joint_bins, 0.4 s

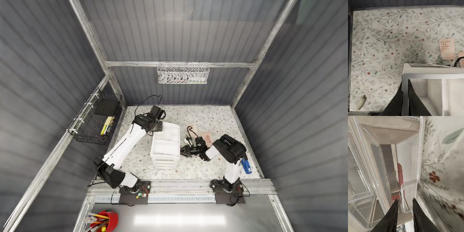R joints 33 112 28 53 -50 66, 225 5 34, 3 95 -33, -3 -32 -95, 25. L joints -30 85 90 -68 -14 -25, 319 169 248, 49 0 -87, -3 -100 -2, 9. Camera -106 47 894, 63 0 -78, 0 -100 0

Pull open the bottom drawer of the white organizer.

126 127 126 126 126 126 0 128 128 128 128 128 128 0
